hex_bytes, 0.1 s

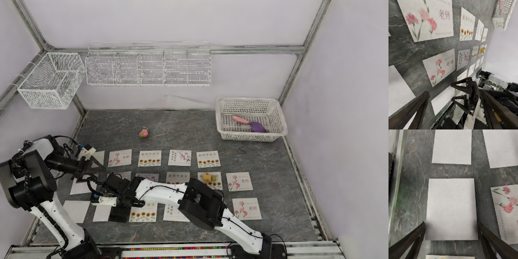R -312 856 276, -53 85 -4, -4 2 100, 88. L -401 790 398, 77 64 2, 64 -77 4, 91. Camera 883, 1 78 63, 100 -1 0

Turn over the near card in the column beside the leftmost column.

7A084876D8237F17DE11D80380B7EE81183386E363
